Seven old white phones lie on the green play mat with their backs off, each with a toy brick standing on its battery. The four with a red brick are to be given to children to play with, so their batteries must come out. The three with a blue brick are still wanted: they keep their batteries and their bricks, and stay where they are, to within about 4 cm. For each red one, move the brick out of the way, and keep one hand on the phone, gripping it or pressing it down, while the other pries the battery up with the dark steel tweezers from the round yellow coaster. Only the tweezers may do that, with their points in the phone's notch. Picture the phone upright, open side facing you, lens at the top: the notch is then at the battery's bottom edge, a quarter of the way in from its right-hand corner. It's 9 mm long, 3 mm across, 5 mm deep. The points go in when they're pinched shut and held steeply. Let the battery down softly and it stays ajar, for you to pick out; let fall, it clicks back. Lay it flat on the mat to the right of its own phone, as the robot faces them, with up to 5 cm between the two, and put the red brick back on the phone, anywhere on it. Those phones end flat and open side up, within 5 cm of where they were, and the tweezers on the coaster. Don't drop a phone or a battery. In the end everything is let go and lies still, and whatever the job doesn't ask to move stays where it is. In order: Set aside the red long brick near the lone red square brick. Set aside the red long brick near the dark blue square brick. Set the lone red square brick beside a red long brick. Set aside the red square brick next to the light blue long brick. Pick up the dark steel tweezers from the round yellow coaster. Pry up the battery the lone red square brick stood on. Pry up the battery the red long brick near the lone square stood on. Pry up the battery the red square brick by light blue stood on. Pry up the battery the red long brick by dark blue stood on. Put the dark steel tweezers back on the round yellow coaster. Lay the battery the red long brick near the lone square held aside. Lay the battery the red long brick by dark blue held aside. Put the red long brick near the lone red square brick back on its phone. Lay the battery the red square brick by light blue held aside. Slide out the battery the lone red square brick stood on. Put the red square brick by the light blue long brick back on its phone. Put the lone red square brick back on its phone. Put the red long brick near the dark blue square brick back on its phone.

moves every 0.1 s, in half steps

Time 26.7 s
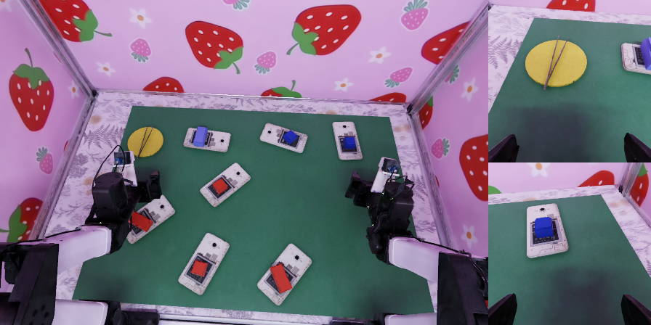C561 R591684342519546587598498480093 L428688345500551586600500501092

R474530463474492509500 L500524466474490488500
R448558424447482515500 L501546435448480478500
R421536387435474522500 L500530410430466462500
R400506366431468527500 L500502404426456453500
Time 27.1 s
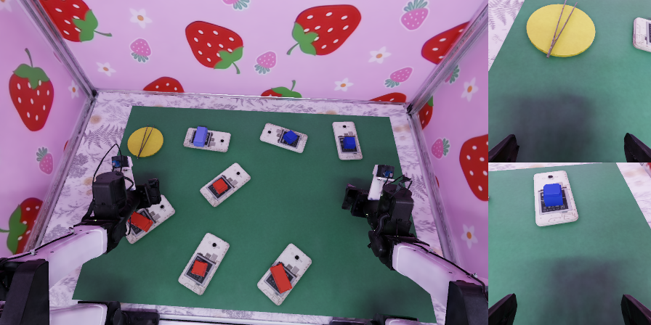C561 R585687332510562578599500487093 L428691338499568574599490511092

R390480360432466525463 L504480403427448451464
R388470360430468523463 L506482397426442455464
R387480353426470515480 L509498392418438459480
R394486347424472510500 L509504388415434462500
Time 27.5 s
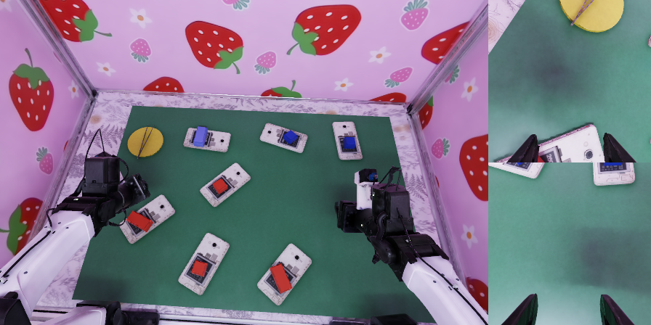C561 R566679316489580559599508506056 L428684330499586551588476541057

R401498349424478496500 L504502390418430467500
R408502353427482484500 L497502393419424471500
R407508359432482477500 L502500404425426479500
R409512366436484470500 L508498419431430487500
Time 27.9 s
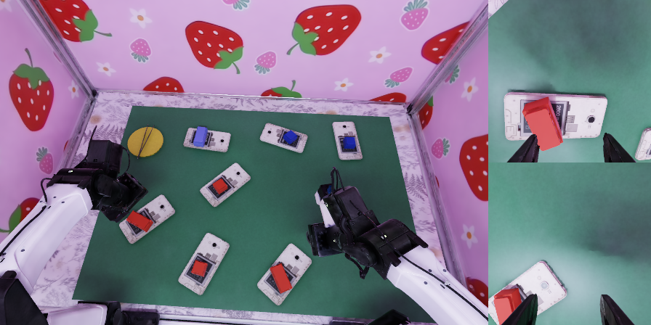C561 R545678296484595527597509524056 L429682320501598520566484574057

R404514381447486467500 L505506443444444492500
R400516397458484466500 L498514460458454494500
R418526417468488474500 L497526461471472498500
R441534432473492479500 L498530464483486501500
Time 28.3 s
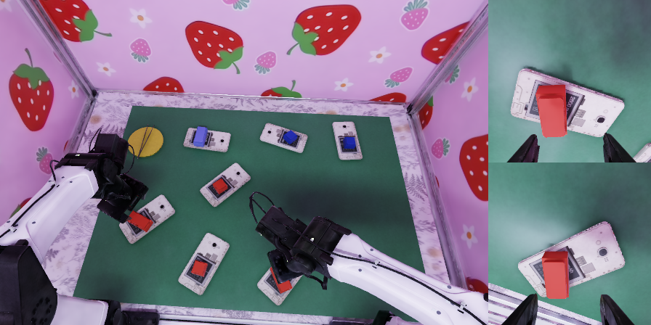C561 R527683281496600504592502538056 L430685318502600504550495587057

R482534457484500485500 L499522468489494501500
R501532477491502489500 L498516472489496501500
R510518488498502493500 L498504480491496502500
R511512491497502495500 L498500485493498502500
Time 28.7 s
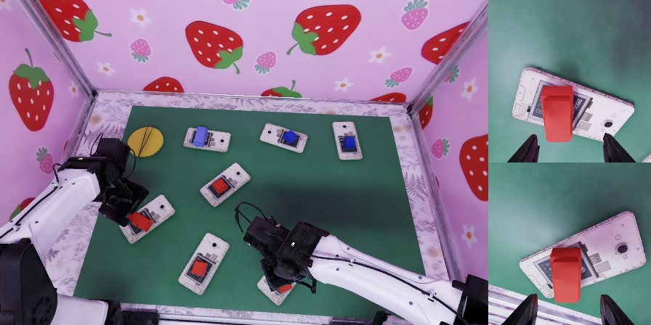C561 R525687278500600499592500539056 L430687316502600503548497587057

R509508492497502495500 L499500483493498502500
R508504494 L499500483493498502500
R509504492497502495500 L497500482493498502500
R509504492497502495500 L496500484493498502500
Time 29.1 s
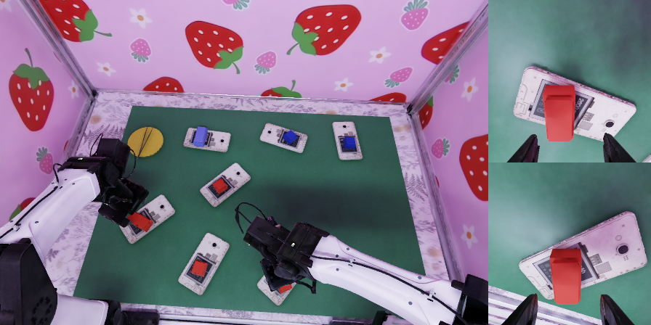C561 R525687278500600499592501538056 L430687315502600502547498588057

R509504492497502495500 L498500487
R509504492497500495500 L498500491
R508502494 L497500495
R506502495
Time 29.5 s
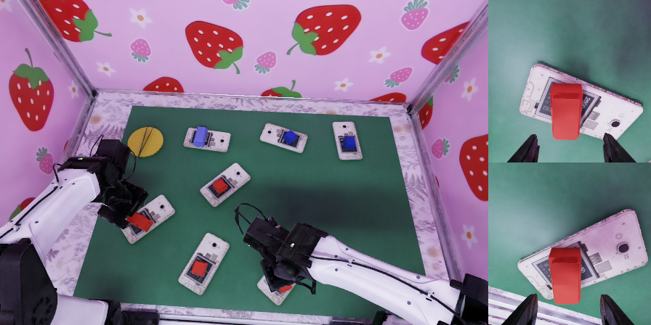C561 R525688277500600499593500538056 L430687314501600499547500588057

R505500497
R504500499
hold
hold
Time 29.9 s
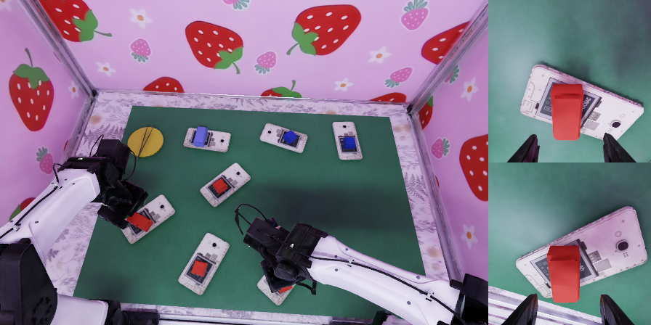C561 R526688277501600498593500538056 L430687314501600499547500588057

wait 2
R490520499503498503500 L505522506504502499500
R480540498505496506500 L508544509509502498500
R484552497503496503500 L507556504506502500500
R482550503505500504500 L506552508506502500500
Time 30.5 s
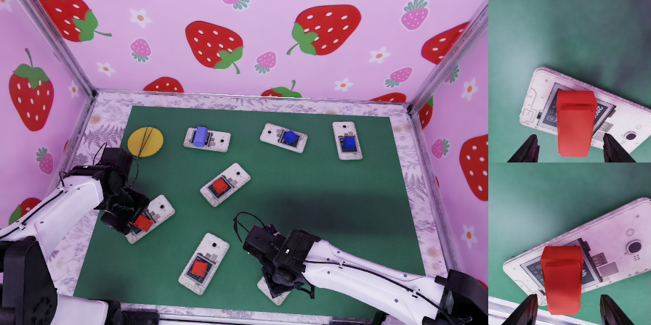C561 R527694275504600497592498540056 L430693312501600499547500588057

R488534507505502506500 L505538510504502499500
R490524505505502504500 L502532507500502500500
R489512507505502506460 L502522507500502500460
R487506509503500505460 L502516507500502500460
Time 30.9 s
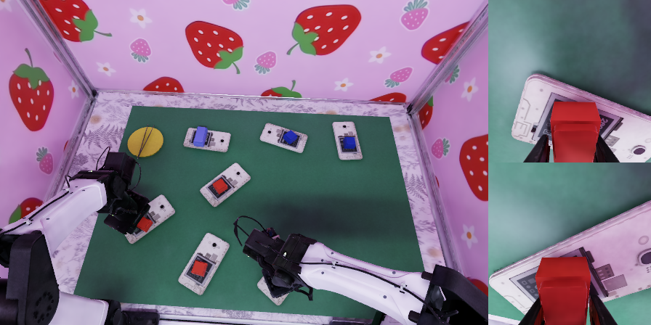C561 R527698274504600497592497539034 L430697312501600499547500588034

R495502503502500501473 L502510499498500499473
R501502498501500498480 L503508490494500500480
R497468510501494502480 L507476492496500499480
R494436521503488505480 L510444495500500500480
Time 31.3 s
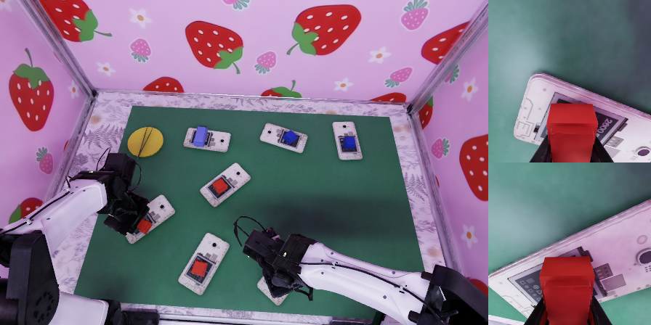C561 R527697274505600497591496540031 L430697310501600497547502588031

R486438569503474505490 L534446462500510500490
R477450612502464507490 L555454435502518499490
R476476643503462505490 L571478411502526499490
R478496650499460502490 L574500399501526498490
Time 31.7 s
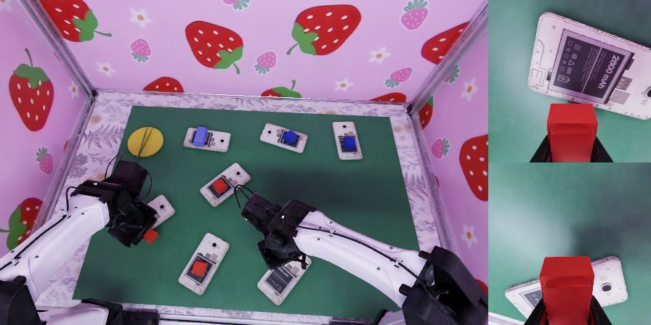C561 R524691291503600498587498549031 L439690301501600501558499581031

R475510626505466506490 L561518437503520497490
R470514608510474509490 L548528473509512497490
R483528557508482507490 L526540497505504497490
R490540526503488505490 L513548504502500499490
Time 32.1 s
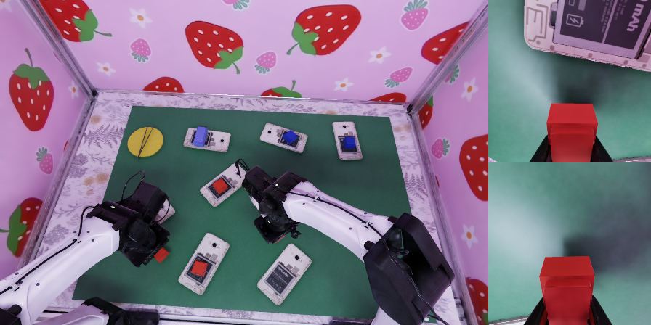C561 R522695305503600498582499557031 L445695292501600501565499576031

R497536511501492502490 L507540506500498500490
R501534502 L504536501498498499490
R496520505501496502514 L505520504500500500514
R493510508503496503506 L505512506501500498506
